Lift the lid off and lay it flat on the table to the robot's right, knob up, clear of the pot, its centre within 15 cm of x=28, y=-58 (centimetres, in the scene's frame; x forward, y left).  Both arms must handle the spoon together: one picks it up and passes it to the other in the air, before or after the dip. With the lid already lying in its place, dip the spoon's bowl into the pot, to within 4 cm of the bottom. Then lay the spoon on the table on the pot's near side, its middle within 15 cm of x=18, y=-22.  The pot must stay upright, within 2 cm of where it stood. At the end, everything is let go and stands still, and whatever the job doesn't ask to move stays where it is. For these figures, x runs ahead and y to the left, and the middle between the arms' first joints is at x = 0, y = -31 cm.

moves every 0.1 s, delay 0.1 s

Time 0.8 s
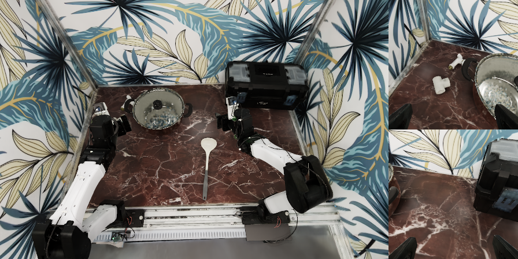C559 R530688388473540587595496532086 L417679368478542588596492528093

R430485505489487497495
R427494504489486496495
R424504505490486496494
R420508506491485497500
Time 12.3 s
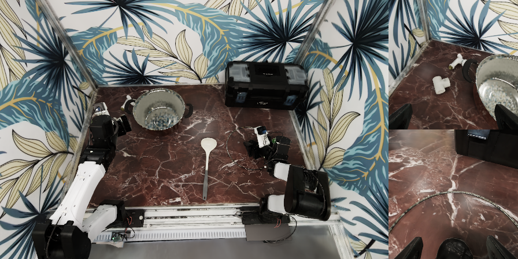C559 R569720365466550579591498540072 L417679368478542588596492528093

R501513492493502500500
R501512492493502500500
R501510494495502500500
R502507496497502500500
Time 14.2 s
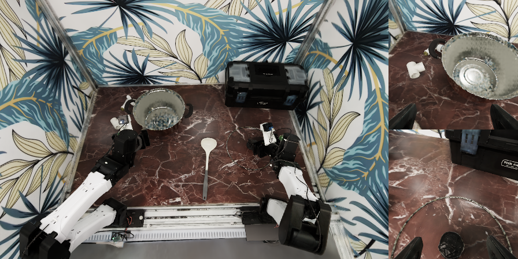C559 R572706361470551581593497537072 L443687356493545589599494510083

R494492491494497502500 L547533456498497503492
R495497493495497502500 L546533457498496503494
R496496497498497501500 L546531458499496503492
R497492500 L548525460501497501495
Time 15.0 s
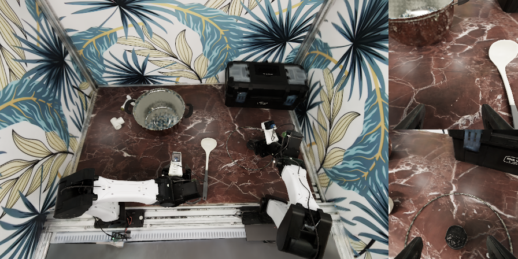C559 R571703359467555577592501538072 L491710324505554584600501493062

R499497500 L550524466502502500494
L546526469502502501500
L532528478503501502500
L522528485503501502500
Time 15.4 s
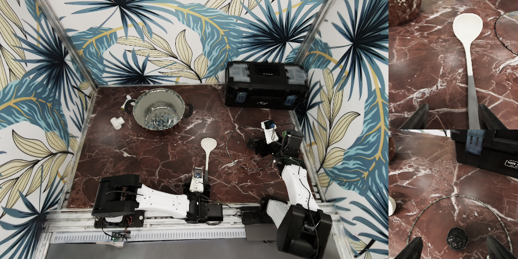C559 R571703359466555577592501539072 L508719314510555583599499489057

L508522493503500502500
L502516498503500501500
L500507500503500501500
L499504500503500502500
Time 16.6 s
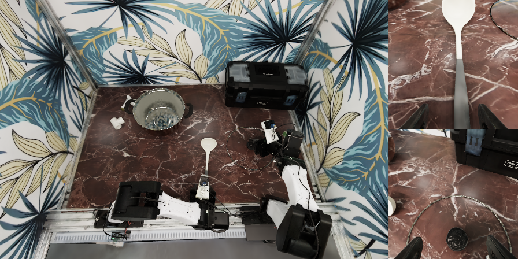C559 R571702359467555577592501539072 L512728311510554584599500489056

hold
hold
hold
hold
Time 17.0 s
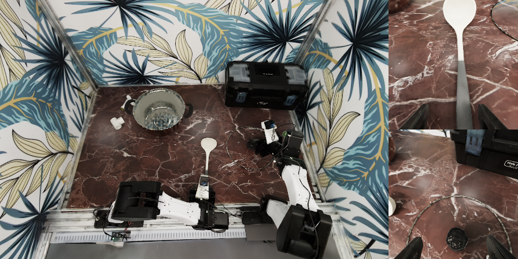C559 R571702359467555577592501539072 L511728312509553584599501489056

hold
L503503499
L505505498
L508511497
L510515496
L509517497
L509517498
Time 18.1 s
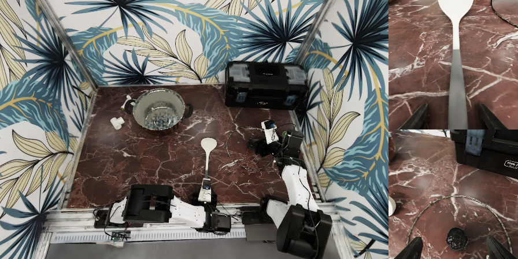C559 R571702359467555577592501539072 L513734311508552585599503489056

L503505499
L502505499
L502505499498500499460
L501505499498500499460
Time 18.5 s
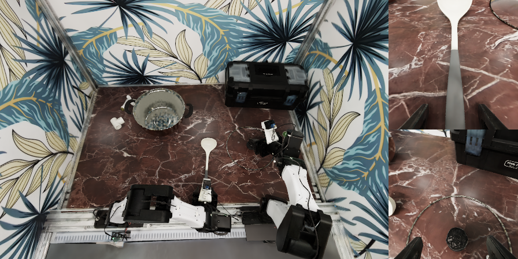C559 R571702359467555577592501539072 L514734311509552585599502489047

L501504499498500500463
L500504499498500500481
L500504499498500500481
L500504499498500500481
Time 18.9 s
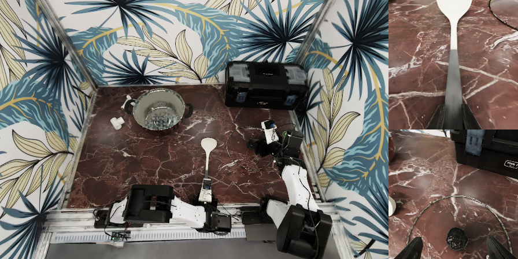C559 R571702359467555577592501539072 L514734311509551585599501489019

L499499499
L499493500
L499475500
L499456501
L500434501
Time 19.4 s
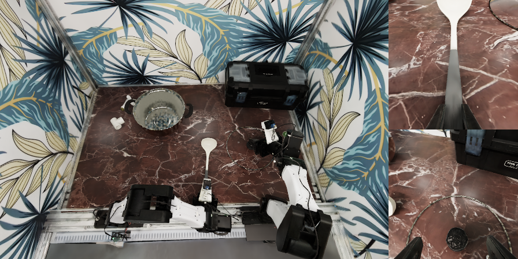C559 R571702359467555577592501539072 L514733310508553584599502489019

L501416502
L499421504
L494435504503500501490
L489460504504500504490
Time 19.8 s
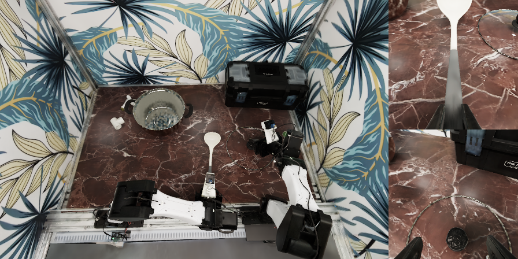C559 R571702359467555577592501539072 L517715310511555583599497489019

L489475504504500504490
L492480504503500502490
L495480503503500499490
L497480503503500498490
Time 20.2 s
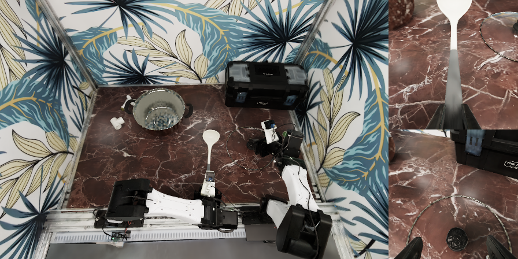C559 R571702359467555577592501539072 L515712310508555583599503489019

L498480503503500498490
L499481503503500497490
L500484503503500497490
L501489502503500498490
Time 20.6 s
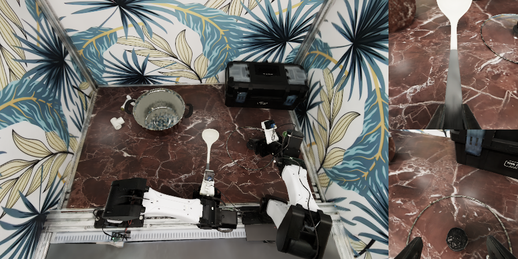C559 R571702359467555577592501539072 L515709310509555583599501489019

L501494502
L501498502
hold
hold
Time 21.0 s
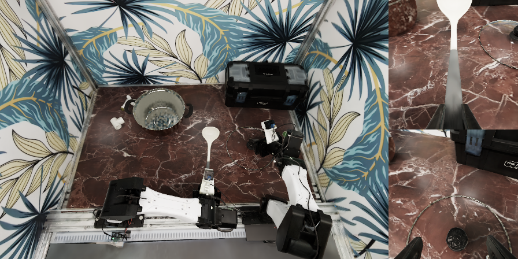C559 R571702359467555577592501539072 L515707311509553584599501489019

hold
L500502500
L500502500
L500502500
L500502499
L500502499
L500502500
L500502500
L500502499
L500502500
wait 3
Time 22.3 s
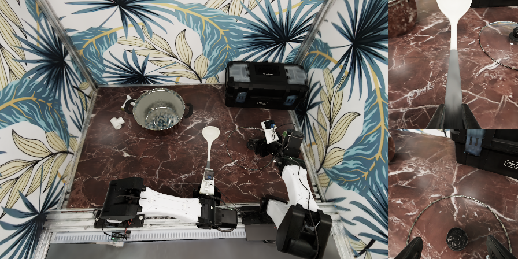C559 R571702359467555577592501539072 L515707311509553584599500489019

hold
L494498504
L489494509499499501490
L475483520497498501490
L465470529496497500490
L452459541493496499490
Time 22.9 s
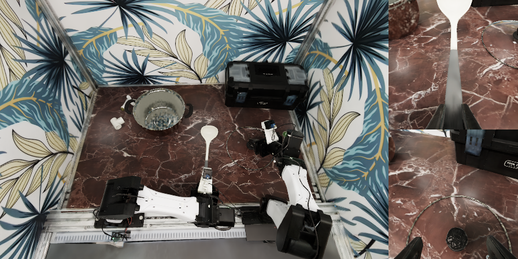C559 R571702359467555577592501539072 L511706313508553584599502489019

L446456545492497499490
L442462546491498501490
L442469545490500503490
L443479544489502503490
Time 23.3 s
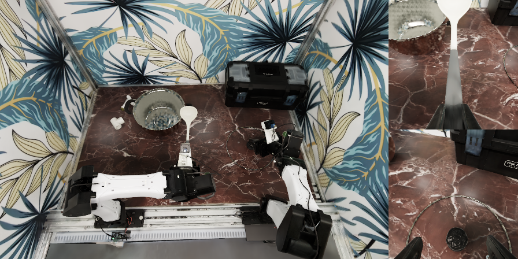C559 R571702359467555577592501539072 L489688332501557582600498500019

L445486545489503503490
L448492545488505502490
L453495546488506501490
L465500540485508499490
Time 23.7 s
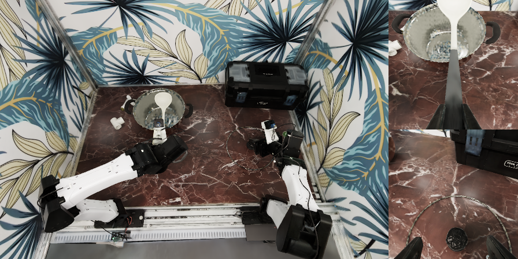C559 R571702359467555577592501539072 L465683349491565576600503509019

L477503535483510497490
L496503528479511494490
L509504524476511493490
L515510519473510492490
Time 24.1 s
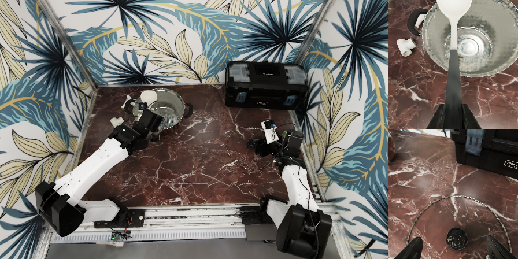C559 R571702359467555577592501539072 L454685360490578561599506509019

L514514514471508493490
L511515512472506493490
L510514511473505493490
L510512507477504493490
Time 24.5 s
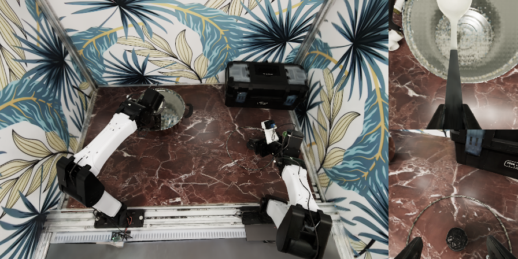C559 R571702359467555577592501539072 L455690367493592539600506504019

L509510505481503493490
L508506500486503493490
L507503499490502494490
L507500499493501494490
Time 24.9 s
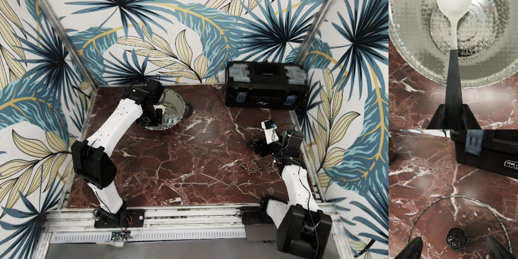C559 R571702359467555577592501539072 L456693369494597525600505503019

L508499500496501494490
L507499501497501494490
L507500501498501494490
L507499501498500494490
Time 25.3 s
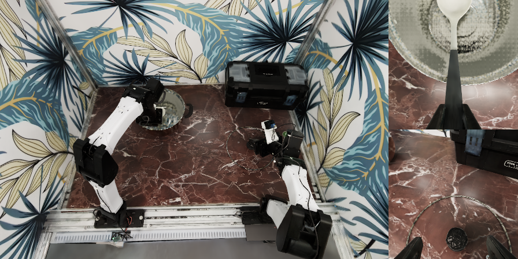C559 R571702359467555577592501539072 L456693368495597522600505502019

L507499502499500494490
L506499502499500495490
L505500502499500496490
L503500502
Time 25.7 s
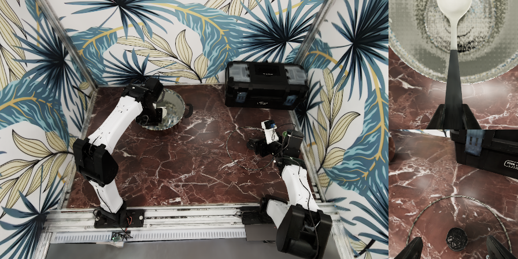C559 R571702359467555577592501539072 L457693369499598521600501502019

hold
hold
hold
hold
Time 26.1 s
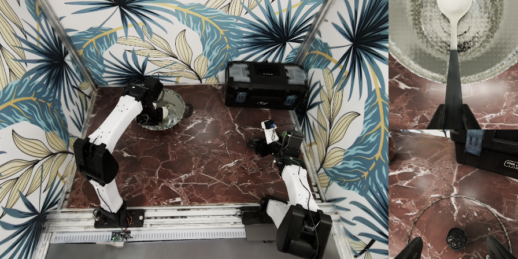C559 R571702359467555577592501539072 L458693369500598520600499502019

hold
L500499499502500501490
L500498497503500501490
R494499497500497499500 L501495493507500501490
R489497495500493499500 L499492489511499501490
R475493487499485497500 L500485483518499501490
R462491480498477496500 L501478482524499500490
R445488470496467495496 L501475484529499499490
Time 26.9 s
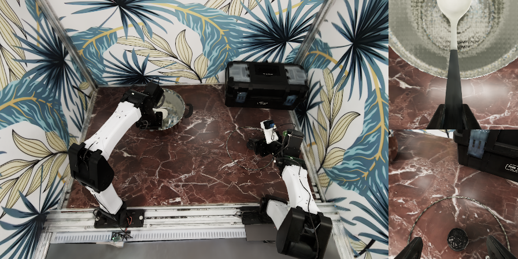C559 R567699358462555575588497547072 L457693363499596528600501500019

R437489462495462495500 L501474489533498498490
R432491457493458494494 L500476492533498498490
R432493453492458493500 L501477494533498498490
R434493451491457493500 L502479487529504497490
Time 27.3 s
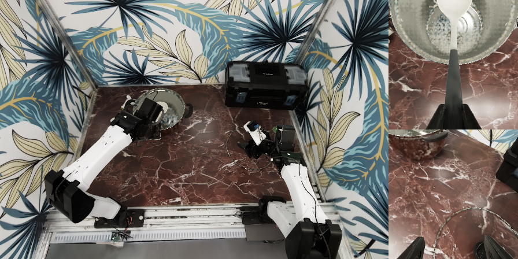C559 R550693350443558559567491573066 L458689356500587549600501497019

R436494451491458492500 L502480479526510496490
R439496452490459491495 L503482463519520496490
R440496452491459491495 L504484452514528497490
R442500460491460490494 L507491443509535497490
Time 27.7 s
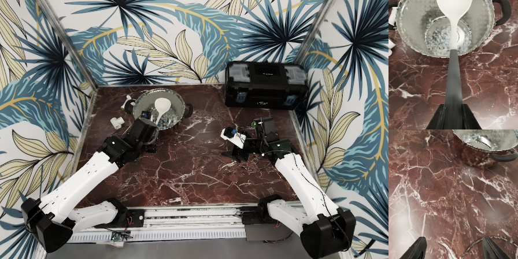C559 R525686336428565523522490597061 L458684343513574566598500480019

R444503467492461489500 L510502437504540499490
R444511478493461489500 L510521436500544501490
R444517485494461489500 L510535438499546502490
R450520491494464490500 L509545448498543502490
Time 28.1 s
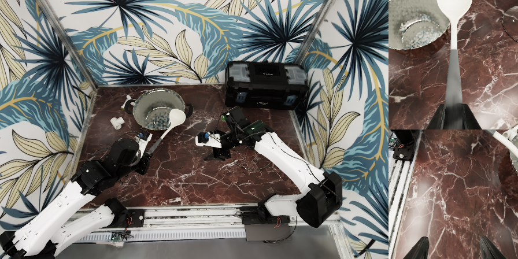C559 R507685332430571495485492599057 L459684326537571560586500448019

R456521493494466491495 L510545456499540501490
R471517490494473492495 L512534469500532500490
R482513487493478494500 L513524476501527498490
R496509482493486495500 L512510485502519497490
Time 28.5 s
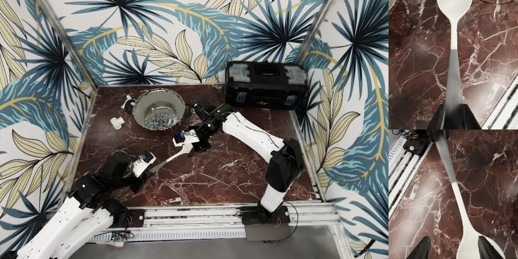C559 R490690336441577475454493589053 L459699312552575541562500421019

R502507481492491496500 L509503492503512496490
R505507480492494496500 L508500495503507496490
R504507482492496497500 L506500497502505496490
R502506484492496497500 L505500498501503496490
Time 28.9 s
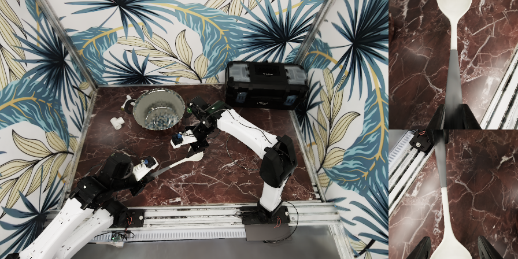C559 R490690335443577472450494586053 L460699311556574537556500417019

R502506485492497497500 L505501498501503497490
R501506487493497498500 L505500499501502497490
R501505491495498499500 L504498501502501497490
R501503495497499499500 L503497502502500498490
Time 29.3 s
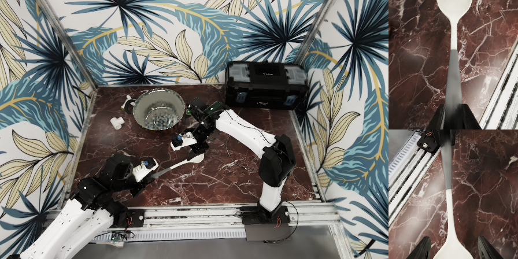C559 R490691332445577467448499585053 L461700310557573536554499416019

R501502497 L502497502
R500502499 L501498502
hold
hold
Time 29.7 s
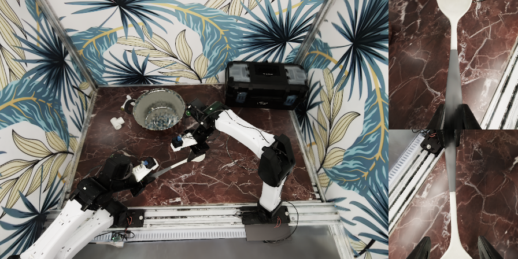C559 R490692331446577465447501585053 L461699310559572537554499416019

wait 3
R498504499
R495508497
R489518493
R486526491
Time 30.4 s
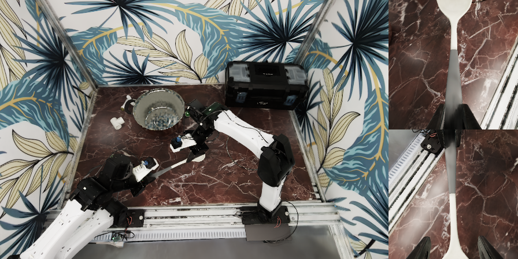C559 R489694329446577465446501584053 L461699310559572537554500416019

R483530491501502500494
R482529495502503500494
R485524500502503501500
R488519504502503501500
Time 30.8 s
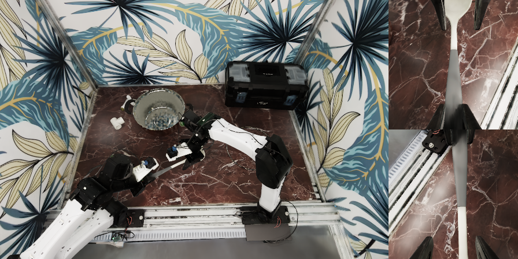C559 R484702324447576463445502583047 L461699311558572537554500416019

R493513506502504500500
R496509505502503500500
R498506504502503499500
R500505504502502499500
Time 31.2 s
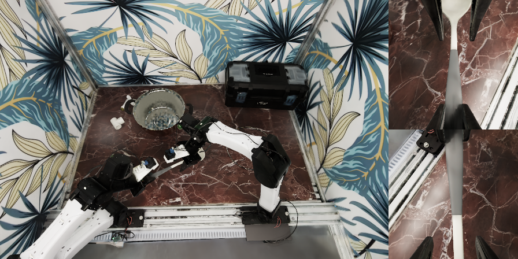C559 R483704325446576464446501584047 L461699311558572537554500416019

R501505503
R502505503
R502504503501502498460
R501502503501501499460
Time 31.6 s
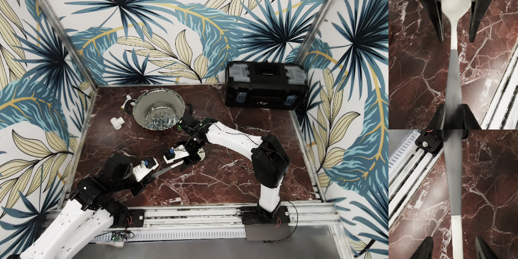C559 R483705325446576465446501584027 L461699311558572537554500416019

R501501502501501499473
R501501501500501499489
R501501500500501499489
R501501500500501499489
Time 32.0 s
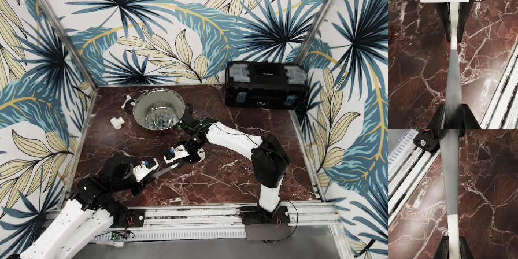C559 R482705325446576465447501585012 L461700310559572537554499416019

hold
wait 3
L500499500500500500530
L500498500500500500530
L499492499500500499524
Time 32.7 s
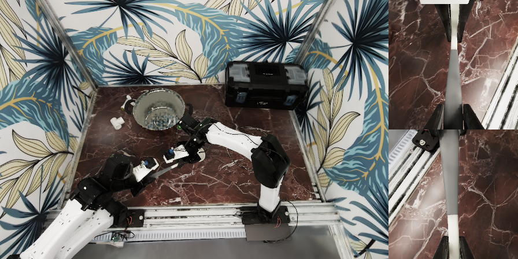C559 R483707326447578467448502586012 L461699311559572538554500416047

R499496499 L497488497
R498495499500498503490 L494479495
R498495499500498503490 L492473491498501501500
R497501501502498500490 L492476489496502502500
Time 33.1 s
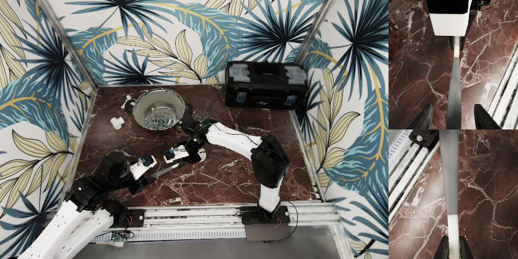C559 R483707326447578467449502586012 L460690312559569541556502417048

R496506502503498497490 L493484487495503503500
R495519506506499492490 L494498488494503503500
R494532510508500488490 L496507489494503503500
R495545513510501486490 L497510490495503503500
